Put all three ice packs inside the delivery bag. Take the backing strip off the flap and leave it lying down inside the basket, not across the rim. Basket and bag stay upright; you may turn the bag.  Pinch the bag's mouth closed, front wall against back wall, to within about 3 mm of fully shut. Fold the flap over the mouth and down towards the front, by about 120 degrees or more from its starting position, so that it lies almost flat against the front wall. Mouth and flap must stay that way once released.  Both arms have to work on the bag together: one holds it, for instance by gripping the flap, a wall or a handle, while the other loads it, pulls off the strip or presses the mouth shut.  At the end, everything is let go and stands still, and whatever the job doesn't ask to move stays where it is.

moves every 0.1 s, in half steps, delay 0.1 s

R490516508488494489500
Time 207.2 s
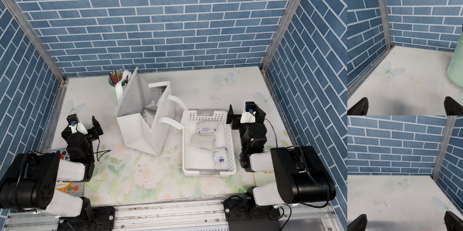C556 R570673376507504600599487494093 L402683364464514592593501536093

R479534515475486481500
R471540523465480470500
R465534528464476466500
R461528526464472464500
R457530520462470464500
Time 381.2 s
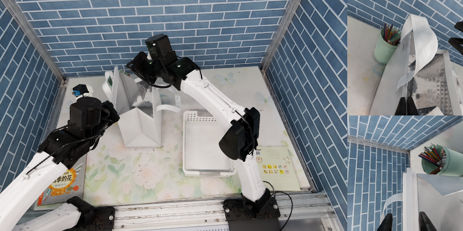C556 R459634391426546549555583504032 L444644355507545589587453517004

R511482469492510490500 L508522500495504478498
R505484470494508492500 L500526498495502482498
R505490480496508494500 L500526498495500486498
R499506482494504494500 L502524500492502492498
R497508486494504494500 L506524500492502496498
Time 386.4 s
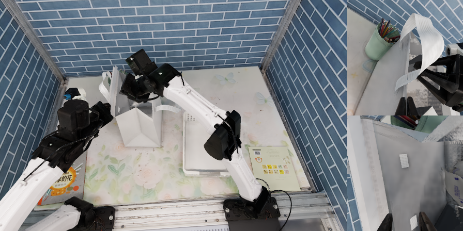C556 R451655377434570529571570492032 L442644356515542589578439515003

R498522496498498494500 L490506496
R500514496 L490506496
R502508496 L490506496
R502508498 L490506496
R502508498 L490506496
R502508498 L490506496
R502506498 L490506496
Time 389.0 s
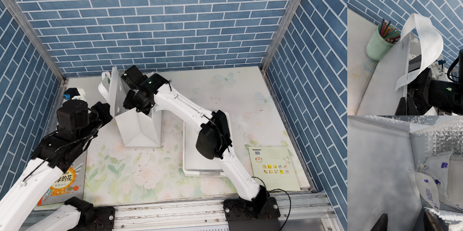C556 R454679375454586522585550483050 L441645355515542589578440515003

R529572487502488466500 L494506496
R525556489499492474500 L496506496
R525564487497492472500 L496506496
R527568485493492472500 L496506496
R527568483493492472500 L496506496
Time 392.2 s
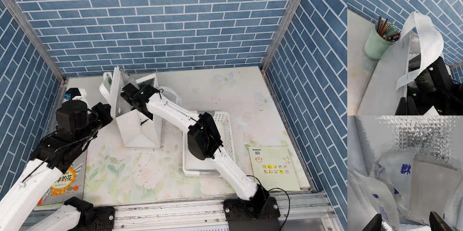C556 R462701369480597513597521492057 L442645354518543589580441512003

R503518434470492497500 L488506503498492500498
R503522434468492495500 L488506503498492500498
R503526432468492495500 L488506503498492500498
R503524436470492495500 L488506503498492500498
R503518442474492497500 L488506503498492500498
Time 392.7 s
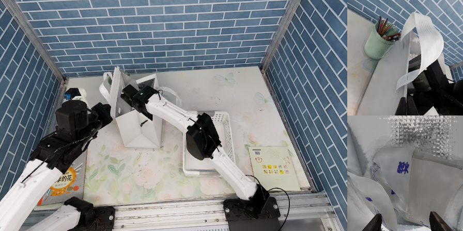C556 R462703368481598508598520491057 L442645354518543589580441512003

R503522444474494495500 L488506503498492500498
R503524446474494495500 L488506503498492500498
R503522446476494495500 L488504503498492500498
R502520448478494495500 L490504504498492500498
R504518448478494495500 L490504504498492500498
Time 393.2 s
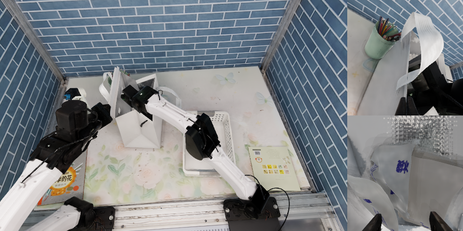C556 R462705367481598506598519491057 L442645354518543589579441513003

R504518448478494495500 L490504504498492500498
R504518448478494495500 L490504504498492500498
R504518448478494495500 L490504504498492500498
R504516448478494495500 L490504504498492500498
R504516448478494495500 L490504504500492500498
R504518460484492495500 L490504504498492500498
R503518470488492493500 L490504504500492500498
R503518476492492494500 L490504504500492500498
R505516482494492494500 L490504504500492500498
R505516488496492494500 L492504504498494500498
R504516494500492494500 L492504504498494500498
R504514494498494494500 L492504504500494500498
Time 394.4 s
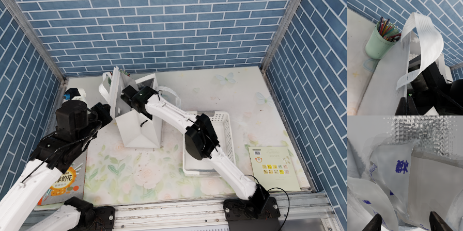C556 R462705368481598506598519492057 L442645354517543589579440514003

R504514496500496494500 L494504504
R504514502 L494504504
R504514500 L496504504
R504514498 L496504504
R508514496 L500504502
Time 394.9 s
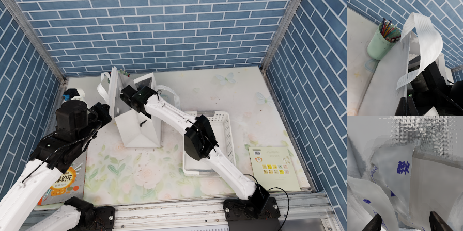C556 R461705368481598507598519494057 L441645355515543589579440515003

R508514496 L500504502
R508514496 L500504502
R508514496 L500504502
R508514496 L500504502
R508512496 L500504502
R510514502500504496500 L500504502
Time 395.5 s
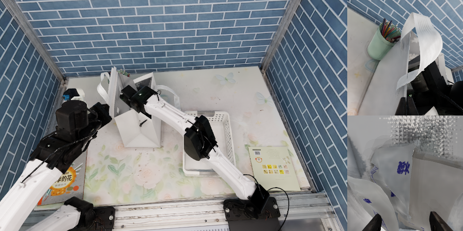C556 R461705368482598508598519494057 L441645355515543589579440515003

R510514508502508494500 L500504502
R507514514504510496500 L500504502
R505514520506512496500
R503514526508514498500 L500504502
R502512532510516498500 L500504502
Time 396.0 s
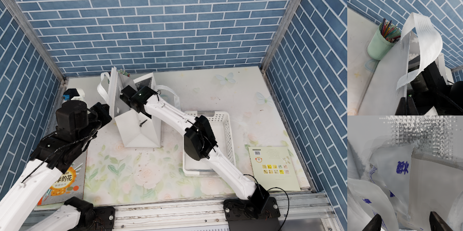C556 R461706369482598508598518494057 L441645355515543589579440515003

R500512536512516499500 L500504502
R500512542516516499500 L500504502
R502512540514516499500
R504514540514514499500 L500504502
R504514540514514499500 L500504502
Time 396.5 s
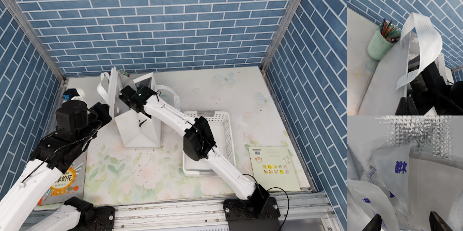C556 R461705369483598509598518491057 L441645355515543589579440515003

R504514540514512499500 L500504502
R504514540514512499500
R504514540514512499500 L500504502
R504514538514510499500 L500504502
R502514534512508499500 L500504502
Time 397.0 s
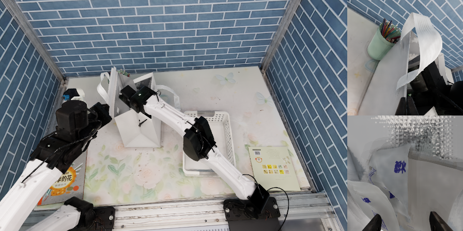C556 R461705370483598511598518489057 L441645355515543589579440515003

R501514526510506498500 L500504502
R501516516506504498500 L500504502
R502516506
R500518498
R500520492494498498500 L500504502
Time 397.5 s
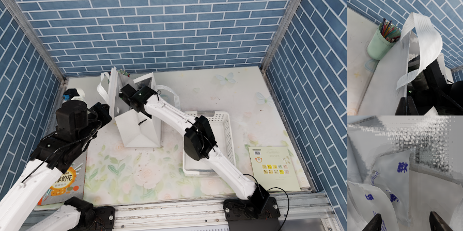C556 R461705374484597519597519487057 L441645355515543589579440515003

R500518490492498498500
R500518490492498498500 L500504502
R503518488492498498500 L500504502
R505520486492498498500
R503518486492498498500 L498504502
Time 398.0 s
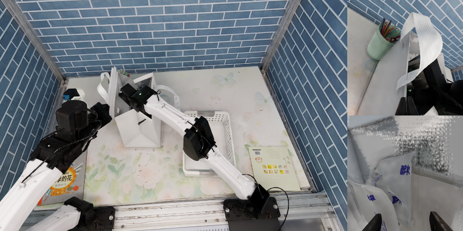C556 R461704375484597520597519487057 L441645355515543589579440515003

R501514488494498500500 L498504502
R500514490494498498500 L496504502
R500512492494498500500 L496502502
R500512492 L496502502
R500512494 L496502502
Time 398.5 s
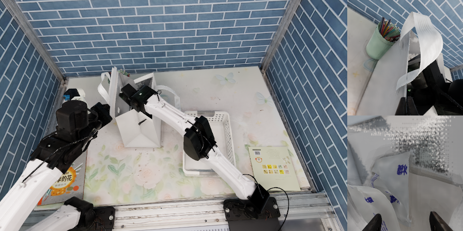C556 R461705375484597518597518487057 L442645355516543589578440515003

R500510496 L494502502
R500508500 L494502502
R500508500 L494502502
R500508500 L494502502
R500506500 L494502502
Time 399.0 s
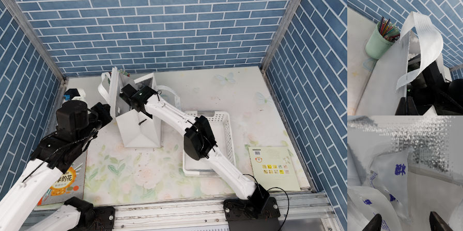C556 R462705374484597517597519487057 L442645355517543589578439515003

R500506502 L492502502
R500506502 L492502502
R500506502 L492502502
R496494502502494502500 L494502502500496504498
R494482504504488504500 L494502502500494504498
R494482504502488504500 L494502504500494504498
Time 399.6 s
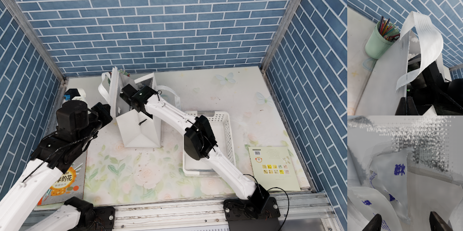C556 R462705374484597517597519487057 L442645355517543589578439514003

R490474500504478506500 L498500502500494504498
R488470493504472506500 L502500502500496504498
R488466491504472508500
R493468486500472504500
R499470480498472502500
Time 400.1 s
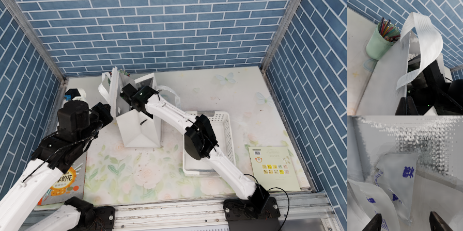C556 R461705374481597517598519499057 L442645355515542589579440515003

R503474474496468500500
R505472474496466500500
R503470478498462500500
R501470480500462500500
R501470482500472500500
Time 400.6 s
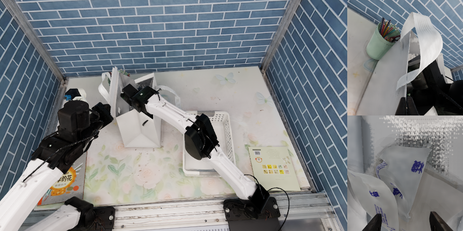C556 R460705372480597514597518515057 L442645355515543589579440515003

R503470484498482500500
R505470484498488502500
R505472484496492502500
R505470486496494502500
R503470488
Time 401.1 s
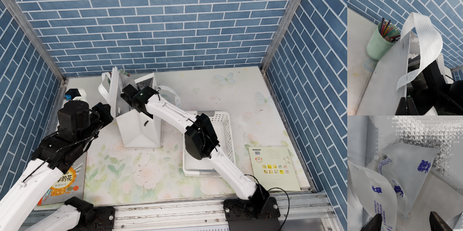C556 R461705372480597513596516523057 L442645355515543589579440515003

R503472488
R500472492
R498470498
R496470502504500506500
R496470504504500506500
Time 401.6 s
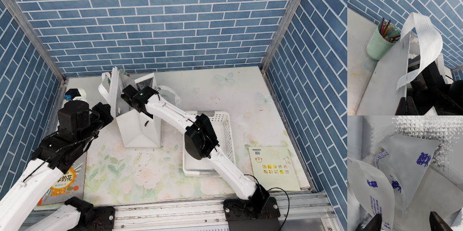C556 R462706370482598510596516524057 L442645355515543589579440515003

R496472502504500506500
R496472502504500504500
R496472502504500504500
R500482506508496500500
R502494510510490498500
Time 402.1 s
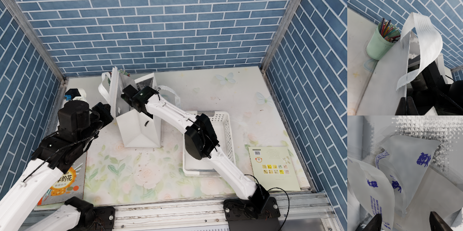C556 R462706370481598510596516524057 L442645355515543589579440515003

R501498514514482497500
R499500516516478495500
R501502520516476493500
R501502520518476491500
R503502520516476491495
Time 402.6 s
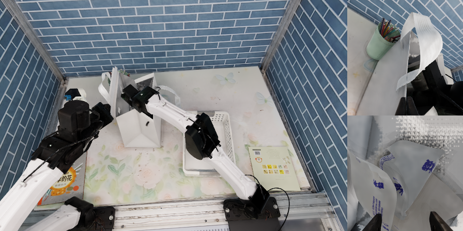C556 R461705371481597513593514535057 L442645355515542589579440515003

R503504520516476491495
R505504522516476491494
R507504524517478489494
R509506524515480489494
R513506525515480489494
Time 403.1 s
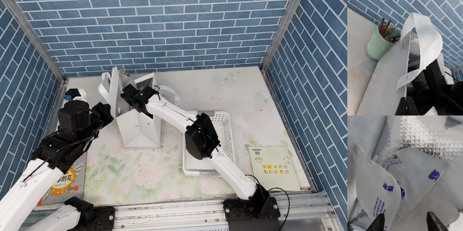C556 R461705373480597516587510548050 L442645355515543589579440515003

R513506527512484491494
R513506525512488491494
R513506523510492490494
R515506521508496492494
R515506519508500492494
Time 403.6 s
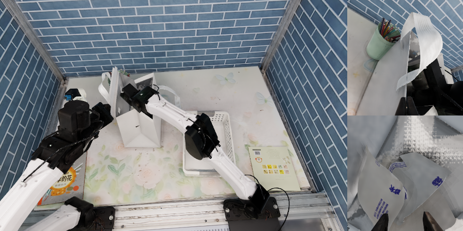C556 R460705374480596517583507556041 L442645355515543589579440515003

R515508519506500492494
R517508519506502492500
R517508519506502492500
R515508517506502492500
R513508515504502494500
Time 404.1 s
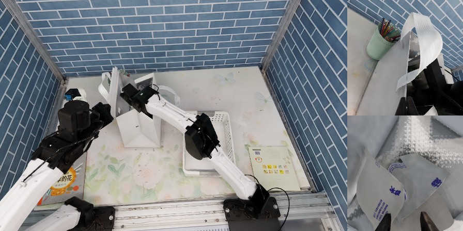C556 R460705374480596518582506557035 L442645355515543589579440515003

R511506513504504496500
R508506510
R506506508
R506506506
R506508506
R506506506
R502496504500504502495
R500486502500506504495
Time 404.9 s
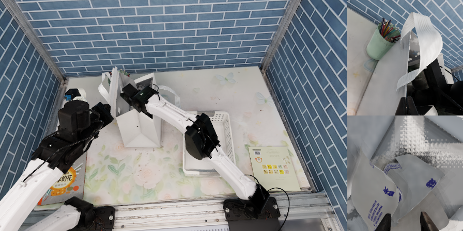C556 R461705375482596520582503557034 L442645355515543589579440515003

R502478494498508506500
R507472486496508506500
R505464476492512506500
R504458466488516507500
R498450466485526511500
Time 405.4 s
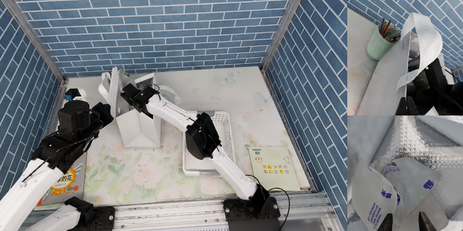C556 R461704376481596522584504554031 L442645355515543589579441515003

R490444465485534515500
R490442463483540517500
R490440459481544519500
R490440459481546519500
R488438467483552523500
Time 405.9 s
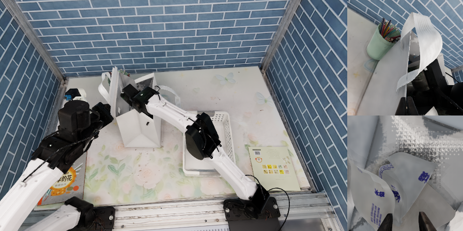C556 R462705374482597519593510536031 L442645355515543589579441515003

R485436475485558523500
R479436477487552525500
R471436479487548529500
R461434478489542531500
R451412482490534540500
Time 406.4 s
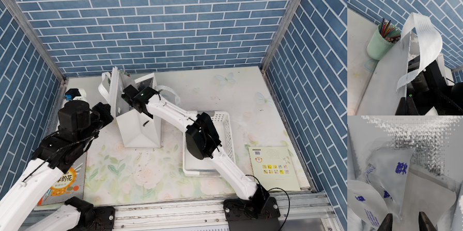C556 R463705373484597517599515503031 L442645355515543589579441515003

R443390483494526546500
R439368487496520552500
R443370487500512548500
R440348491501510554500
R442350491506504548500
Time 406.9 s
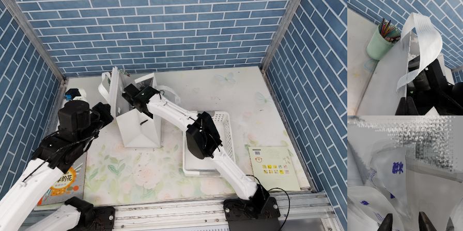C556 R462705373479597515596524484031 L442645355515543589579441515003

R446352489508500544500
R450354490508496540500
R452356490510496541500
R454356490510494539500
R454356490510494539500
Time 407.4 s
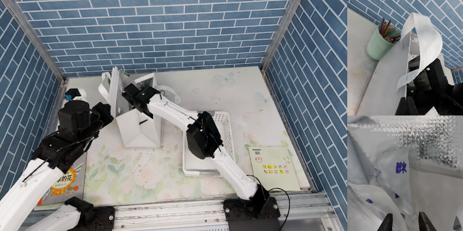C556 R460704373475596515594528480031 L442645355515543589579440516003

R460362490508494534500
R462348496508498538500
R466342504510504543500
R480354507508506540500
R482380505508506534500
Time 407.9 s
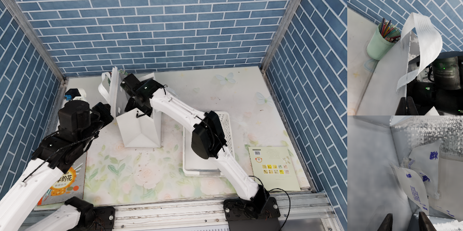C556 R454686374458589518587545480031 L442645355514543589579440516003

R480414499509500526500
R482438491511494519500
R478432493517490519500
R472412497523486523500
R476378503529484531500
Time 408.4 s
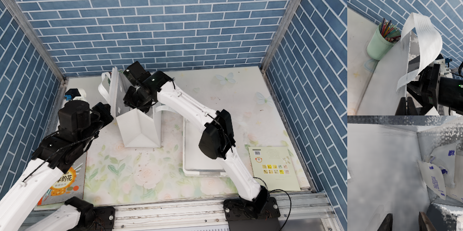C556 R453671375445581522579559481031 L442645355514543589579440516003

R482356503528486537500
R492340506528488545500
R500338508524490549500
R507342514530488549520
R507346520534486548520
